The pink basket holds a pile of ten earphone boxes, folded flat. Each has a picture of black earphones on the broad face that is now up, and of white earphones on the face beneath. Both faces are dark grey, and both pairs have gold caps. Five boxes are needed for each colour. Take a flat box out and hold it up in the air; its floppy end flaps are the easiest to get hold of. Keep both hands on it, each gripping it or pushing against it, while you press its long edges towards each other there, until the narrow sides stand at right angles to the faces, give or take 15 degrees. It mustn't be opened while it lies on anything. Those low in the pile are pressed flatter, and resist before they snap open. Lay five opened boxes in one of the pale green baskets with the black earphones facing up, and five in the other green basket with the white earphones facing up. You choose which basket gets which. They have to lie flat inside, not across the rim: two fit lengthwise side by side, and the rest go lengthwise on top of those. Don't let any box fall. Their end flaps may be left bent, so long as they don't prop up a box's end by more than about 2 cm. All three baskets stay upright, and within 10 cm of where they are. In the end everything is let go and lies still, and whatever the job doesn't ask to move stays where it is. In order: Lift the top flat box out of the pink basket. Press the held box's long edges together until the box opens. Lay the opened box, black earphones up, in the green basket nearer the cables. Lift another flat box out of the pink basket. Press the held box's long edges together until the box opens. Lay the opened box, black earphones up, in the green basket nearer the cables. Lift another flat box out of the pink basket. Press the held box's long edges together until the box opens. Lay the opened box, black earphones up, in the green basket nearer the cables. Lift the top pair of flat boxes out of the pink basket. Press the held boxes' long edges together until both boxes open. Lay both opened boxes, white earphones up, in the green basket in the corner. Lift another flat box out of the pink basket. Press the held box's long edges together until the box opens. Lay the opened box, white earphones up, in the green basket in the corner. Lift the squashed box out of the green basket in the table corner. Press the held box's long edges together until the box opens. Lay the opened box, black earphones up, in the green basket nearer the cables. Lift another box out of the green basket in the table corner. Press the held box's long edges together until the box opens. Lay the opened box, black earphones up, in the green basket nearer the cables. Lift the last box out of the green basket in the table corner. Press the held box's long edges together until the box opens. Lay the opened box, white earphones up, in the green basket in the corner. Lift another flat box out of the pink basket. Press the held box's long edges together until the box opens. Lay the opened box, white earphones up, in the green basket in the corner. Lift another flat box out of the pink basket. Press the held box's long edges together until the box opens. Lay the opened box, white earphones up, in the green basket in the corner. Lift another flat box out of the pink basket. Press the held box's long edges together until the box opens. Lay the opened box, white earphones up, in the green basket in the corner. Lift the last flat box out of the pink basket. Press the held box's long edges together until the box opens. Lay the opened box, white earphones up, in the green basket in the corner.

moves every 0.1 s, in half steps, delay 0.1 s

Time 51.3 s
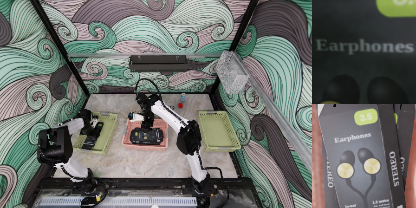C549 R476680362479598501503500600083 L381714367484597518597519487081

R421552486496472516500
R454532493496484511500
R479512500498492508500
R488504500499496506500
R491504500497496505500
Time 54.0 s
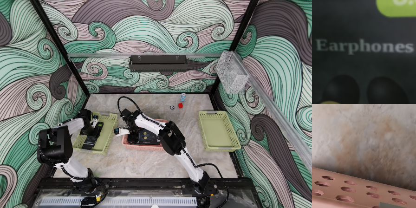C549 R451708356472596495485501599083 L381714367484597518597519487081

R499504511506504501500
R501502510504504500500
R501494510
R501494510
R502494508
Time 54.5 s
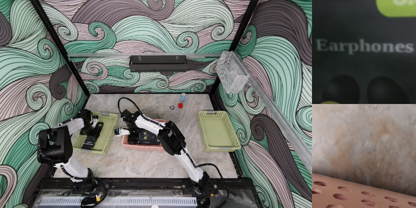C549 R450709357471596496486500599083 L381714367484597518597519487081

R501494507
R501494507
R502494505
R501494503
R499494502
R500494500
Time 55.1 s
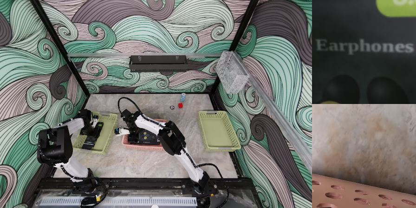C549 R450710358471596497487499599083 L381714367484597518597519487081

R500494500
R500494500
R500494500
R500494500
R500494500
R500494500
R498492499
R498488499
R498488499
R500490500
R498488499
R498490499
R498490499
R498490499
R500490500
R498490499
R497490501
R496490503
R496490503
R496492503
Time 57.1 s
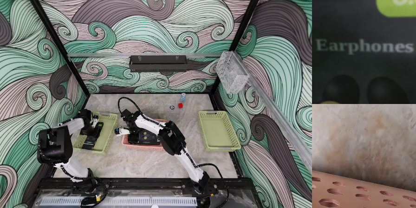C549 R451709358472596497487499599083 L381714367484597518597519487081

R497496501
hold
hold
hold
hold
R500502500
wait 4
R500502500500500500468
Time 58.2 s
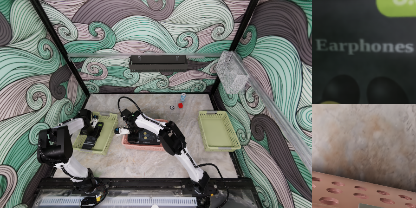C549 R451708358471596498487499599083 L381714367484597518597519487081

R500504500500500500468
R500502500500500500483
R500502500500500500495
R500504500500500500495
R500502500500500500495
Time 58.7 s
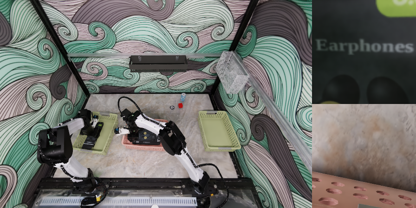C549 R450708358471596498487498599057 L381714367484597518597519487081

R500500500500500500504
R501498498
R490496497
R478496495
R477496496
R486504497
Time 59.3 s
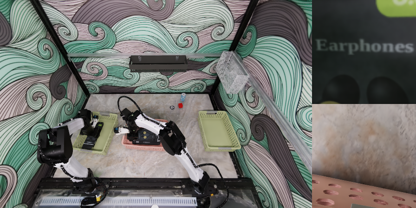C549 R449706359469595499488497599057 L381714367484597518597519487081

R497522489494500494500
R501530487493500492500
R501530487493500492500
R501530487493500492500
R500528488495500493500
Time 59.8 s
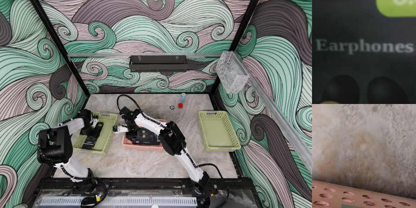C549 R448704359468595500488496599057 L381714367484597518597519487081

R501526494497500494500
R504516497
R502506501
R500500504
R500498504
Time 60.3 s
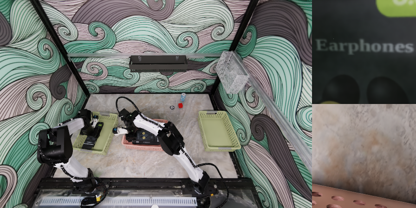C549 R448708358471596498488499599057 L381714367484597518597519487081

R500498504
hold
hold
hold
R499508502500500500514
R497514501499500502511
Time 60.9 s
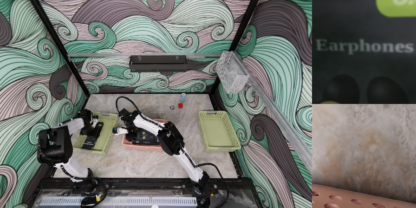C549 R448707358471596498488498599059 L381714367484597518597519487081

R497514501499500502506
R497510501
R498508499
R498508499
R498508499
R498508499
R498508499
R498508499
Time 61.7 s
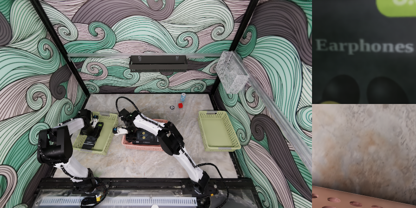C549 R448708358471596498488498599068 L381714367484597518597519487081

R498506499
hold
hold
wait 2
R499500497500500500494 L502480501
R499500497500500500494 L504460502
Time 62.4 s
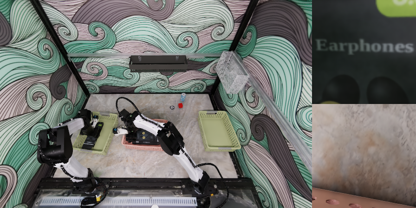C549 R448709358471596499488498599066 L381714367484597518597518487081

R501472498494498506488 L505430503
R503444499491498513488 L508402507
R508396498490496526488 L520384502
R512350502491496536494 L531382490501500503500
R525300505495498545494 L553396466493502508500
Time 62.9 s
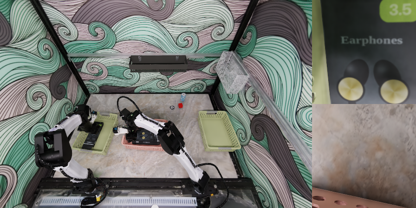C549 R447707358466594493488503599061 L383701368484597520597519487081

R531268501498498554494 L569410445491502513500
R541262495499496556504 L579422423491502520500
R553276491497496555500 L579426411493500526500
R556290485495494554500 L568428403500500532500
R554294484494494556500 L556434394505500537500
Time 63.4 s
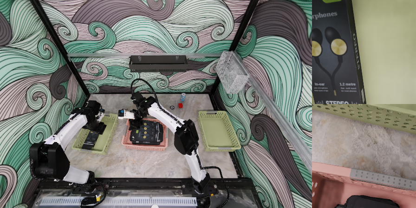C549 R454671362438578491489502599061 L401686359478596519594526477081

R539296483493498558500 L537442388514502540500
R529294481490504559500 L519450383521502544500
R515328490480522544500 L498454392531506542500
R504360502472538530500 L486450405540508540500
R497394519464554519500 L479446436549512532500
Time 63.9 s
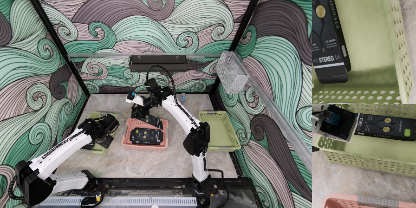C549 R460644364418556491495510599061 L415676339464587534582547468081

R494414531457566511500 L479440463556514527500
R497420542456574510500 L501430503561518518500
R499418547457580513500 L524420531564522512500
R498420549457580520500 L550408550567524507500
R498418549460582523500 L570396559570526502500
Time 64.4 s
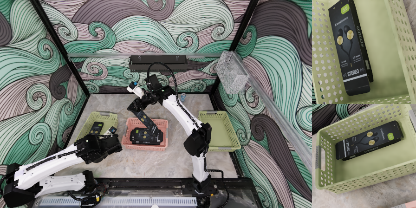C549 R458639372416554506531540586061 L419666333466568565571564470081

R502416549458582530500 L587382557573524497500
R506414547460582535500 L597374551574524495500
R509414546459580541500 L597368535576520494500
R510410544460578547500 L593364522576516491500
R512412532479558539500 L561392513559506492500
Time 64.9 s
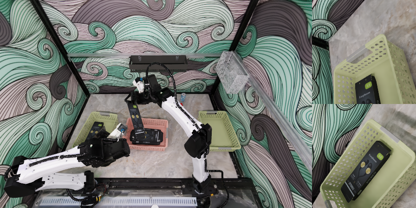C549 R456637381418551528557567547061 L438650340483540590567572481081

R513416518493540528500 L528422511541498493500
R513418505505524519500 L502450508525494496500
R513422498512516516500 L497464505517496498500
R511422492512512516500 L498472504513496498500
R509422491513508514504 L496476503510496499500
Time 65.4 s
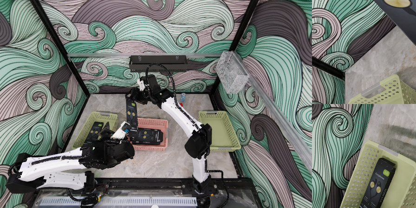C549 R457635386421548537559576527058 L444641341487523596568573492081

R510430490515506510500 L495480502508496498500
R505448491509502509500 L497488501
R500468491505500507500
R495484493 L503504499
R494490494 L504506500
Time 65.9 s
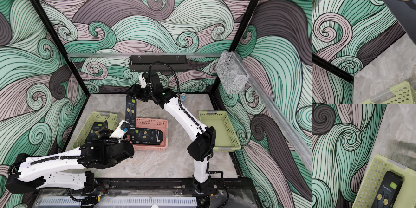C549 R459627385420542544557576530058 L443637342485518597569573497081

R494494494 L504508500
R497494494 L503508499
R497494494 L504508500
R497494494 L503508499
R497494494 L504508500
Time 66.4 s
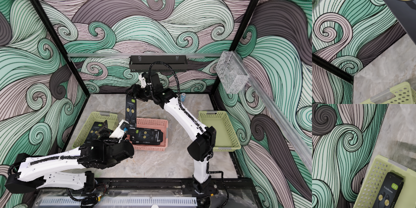C549 R458627385420541544557576531058 L443637342485518597569572497081

R497494494 L504508500
R496496495 L503508499
R496496495 L503508499
R496496495 L503506499
R497496496 L503506499
R497496496 L502506501
R497496496 L502504501
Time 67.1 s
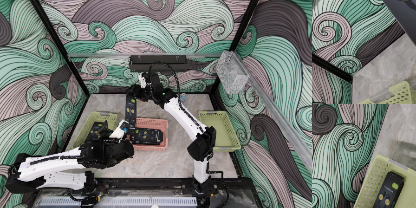C549 R458627385420541544556577531058 L443637342485518597569572497081

R497496496 L502504501
R497496496 L503504499
R497496496 L503504499
R497496496
R497496496
R497496496
R497496496
R497496496 L488488500
R499496497 L476474498
R499496497 L465462497
L456450496
R503502504 L449444497
R506510506504502493500 L446440498
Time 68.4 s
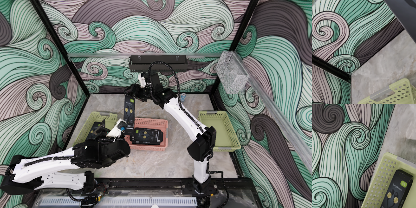C549 R457624384418539541553580529058 L440635341487522597569572493081

R509516512505502491500 L455450498506498501500
R514524519507504488500 L464458499507496499500
R516530525508506486500 L473464499508496498500
R515530527508506486500 L475464500510494494500
R512530523507506488500 L475464500513492493500
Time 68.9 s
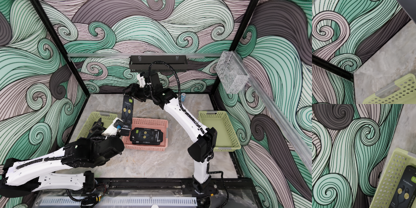C549 R456622381416537540550581530058 L438632341489524596567574489081

R510528519504504489500 L475462500513492493500
R507528516500504491500 L475464500513492493500
R505526512498502492500 L479468500510492494500
R501524507496500495500 L486480501508494498500
R497522505 L493492501
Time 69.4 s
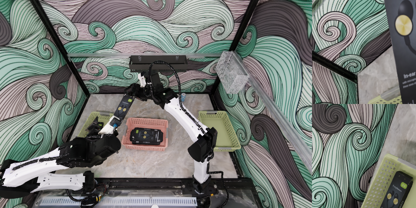C549 R458623383418539543554578532058 L435628341487521597569572493081

R495518504
R494516503 L500504500
R495512502 L502506501
R497506501 L503506499
L503506499
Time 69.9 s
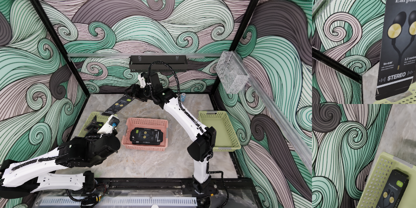C549 R457626384419541542555577531058 L434627341486519597569572496081

L503506499
L503506499
L503506499
L503506499
L503506499
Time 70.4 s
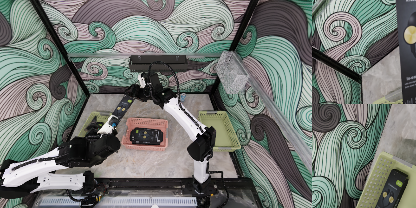C549 R457626384419541542555577531058 L434627341486519597570572496081

L502504501
hold
hold
hold
hold
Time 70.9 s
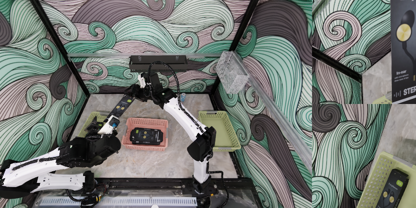C549 R457626384419541542555578530058 L434628341486519597569572496081

L508512514501502498513
L514524528501500498513
L518536546501500494508
L530534558503502490500
L541538571505506487500
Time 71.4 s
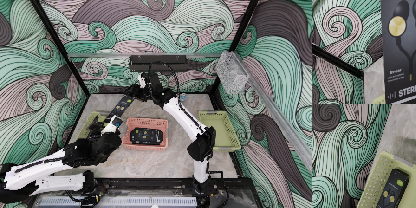C549 R457626384419541542555578530058 L434634345482519596567574498093

L550540578507508483500
L551534590507510483500
L550530596506514481500
L537512594506516481500
L531500588504520480500
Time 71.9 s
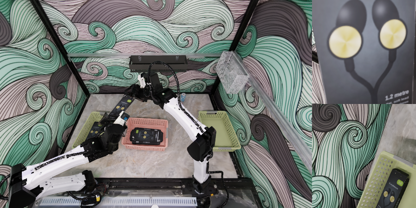C549 R457626384419541542555578530058 L437647361480521596568573498093

L529492571505518482500
L531494556507516488500
L534492537513510493500
L528490527519500499500
L516486520524492502500
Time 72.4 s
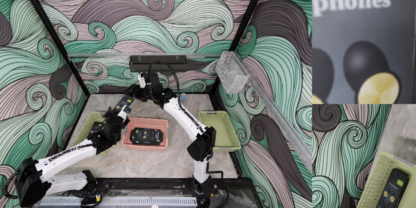C549 R457626384419541542555578530058 L440650373484521596571571496093

L502482517527484506500
L497474514531480506500
L495472513532478508500
L498472508525484505500
R496496498 L501474503516492500500
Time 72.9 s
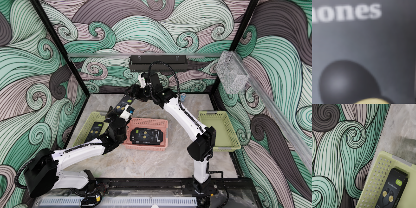C549 R458626384419542542555578530058 L439651376472507596564575514093

R496496498 L505476498511498497500
R497496501 L505480498509500496500
R499496502 L507486499506502497500
R499496502 L507490499505502496500
R499496502 L506496501
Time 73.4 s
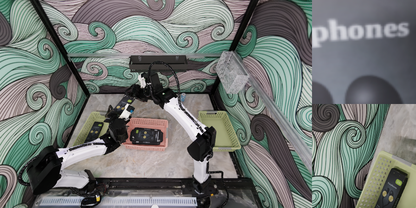C549 R458626384419541542555578530058 L439648376469502595564575519093

L504498500
hold
hold
hold
L497498505504498502495
L491494509507494504495
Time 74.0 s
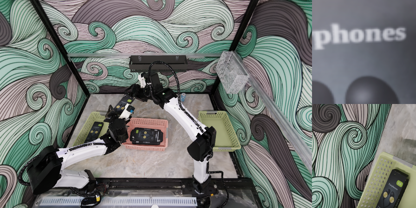C549 R458626384419541542555578530058 L439647376469501595564574520093

L486490504514488508492
L480488498517482511492
L481486494518480510492
L482486492516482509492
L484488491511488506492
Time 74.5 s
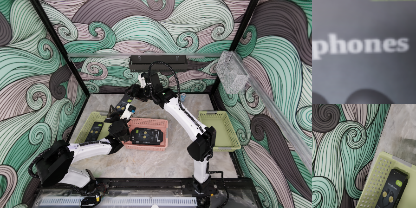C549 R458626384419541542555578530058 L438646377463492593559575530081

L486490492505492503492
L489494494501496503492
L493496496501496503492
L496500498499498502492
L496500498499498502492
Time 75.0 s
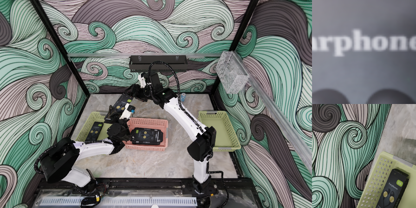C549 R458626384419541542555578530058 L437645376459488591556575535071

L498502499500500500495
L498502499500500500506
hold
hold
hold
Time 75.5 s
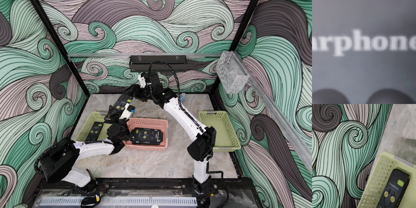C549 R457626384419541542555578531058 L437645376459487590556575536070

R502498501501502498526 L498500499
R502496501501502498526 L499498502
R521490503503500495516 L488514505498502504500
R545488505503498490500 L477528508497504505500
R543506501503494481500 L479540539487512511500
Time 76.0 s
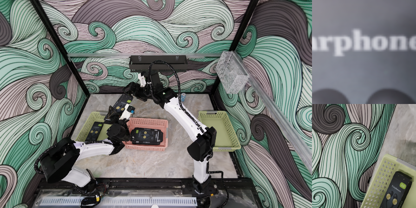C549 R458623384419539543554578532083 L436647376459488590555576535070

R539522496505492475500 L485534572482520513500
R519542486505486471500 L492536594469528510500
R510560482505482466500 L498540602460532506500
R505572482504480463500 L497544592450534495500
R504576484505480462500 L491550578445532488500
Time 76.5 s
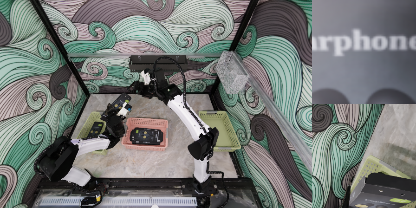C549 R464623386422545544561569538083 L428657389465501593549585518070

R505576482506478460500 L480556553438526480500
R504574480508478461500 L470556534437520474500
R506576476510474457500 L462554506433514465500
R508582473512470454500 L457550487431508460500
R513594468511464447500 L455550461429502451500
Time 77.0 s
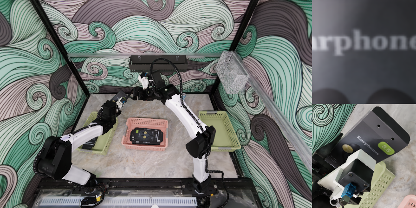C549 R465632384427557539568554550083 L419668400475539588559579482070

R515604465511458442500 L456548444427494446500
R522614455512450436500 L461548421426488443500
R529622447514442433500 L466550408426482439500
R536628440511432431500 L474554394427476437500
R543636435509426430500 L481558386427472437500
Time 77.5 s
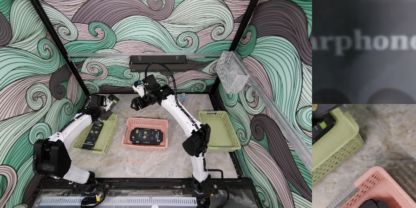C549 R467647380439573530565525572083 L407675391486577563581546462070

R549644429503422429500 L491554383430468436500
R556646424500418429500 L501548382433464435500
R558638420496414434500 L509536384436458435500
R563632416492412436500 L516528388439456437500
R551598432489434453500 L521512420456468451500
